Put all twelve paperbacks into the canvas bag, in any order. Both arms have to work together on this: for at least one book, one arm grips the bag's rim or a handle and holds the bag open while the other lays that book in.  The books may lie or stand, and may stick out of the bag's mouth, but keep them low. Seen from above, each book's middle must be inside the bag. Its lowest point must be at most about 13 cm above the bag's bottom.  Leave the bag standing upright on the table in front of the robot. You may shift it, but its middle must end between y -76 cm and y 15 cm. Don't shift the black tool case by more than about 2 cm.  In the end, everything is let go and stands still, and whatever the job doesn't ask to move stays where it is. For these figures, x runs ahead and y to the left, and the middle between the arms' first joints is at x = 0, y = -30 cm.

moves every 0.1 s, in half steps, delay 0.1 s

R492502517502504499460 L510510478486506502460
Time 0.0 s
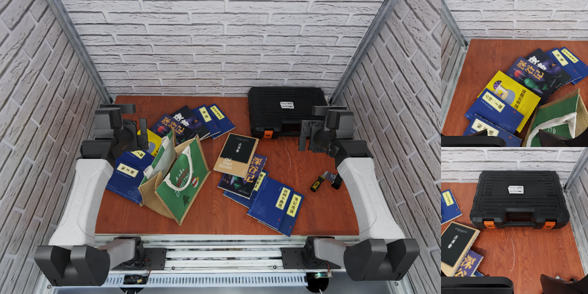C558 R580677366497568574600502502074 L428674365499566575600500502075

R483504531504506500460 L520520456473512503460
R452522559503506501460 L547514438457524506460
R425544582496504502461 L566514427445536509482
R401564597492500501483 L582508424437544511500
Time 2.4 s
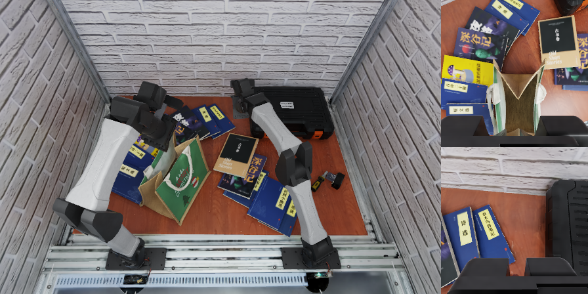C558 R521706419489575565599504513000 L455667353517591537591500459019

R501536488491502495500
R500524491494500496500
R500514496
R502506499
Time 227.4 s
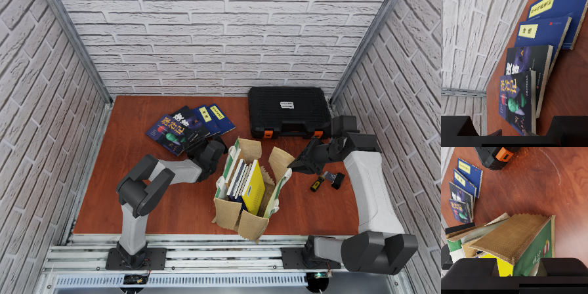C558 R558677341453582534567558454011 L464719388465537586543588480032

L483538501
L490524498
L493520494
L494520492
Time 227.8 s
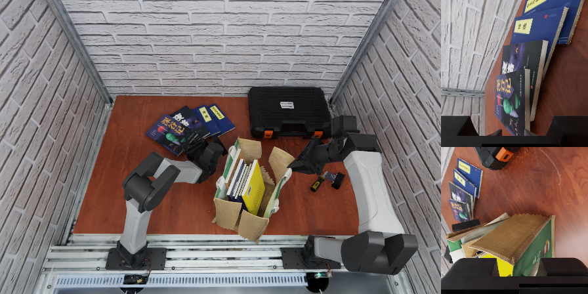C558 R558677341453582534567558454011 L463720389465536586543588481032

L492520492
L491522491
L491520491
L495514494
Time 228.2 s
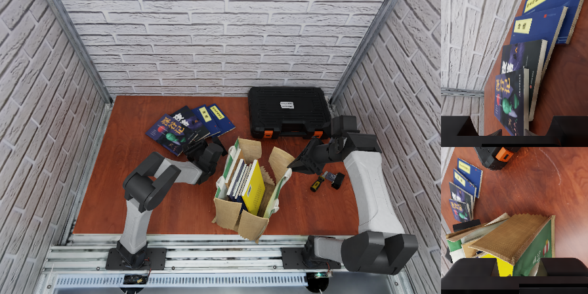C558 R558677341453582534567558454011 L463722388465537586542588480032

L497504497
hold
L500496500
hold
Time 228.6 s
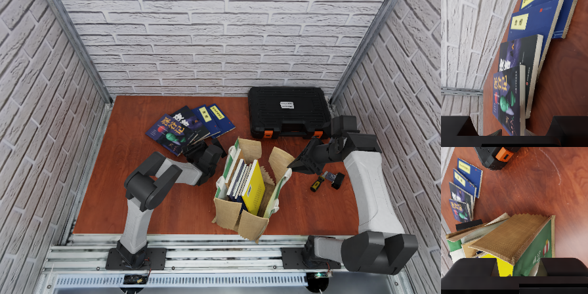C558 R558677341453582534567558454011 L462723388464536586542588481032

hold
hold
L499504503502500499500
L498508505504502498500
L494520505
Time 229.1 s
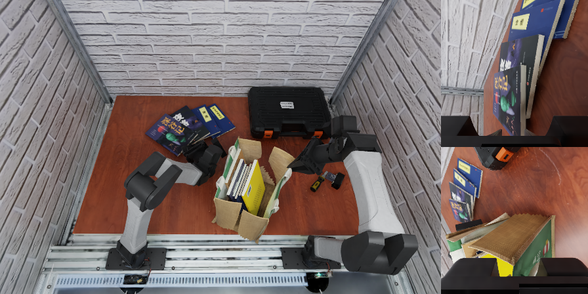C558 R558677341453582534567558454011 L462723388464535586543588482032

L486532502
L486534502498500501500
L490528502
L500516504
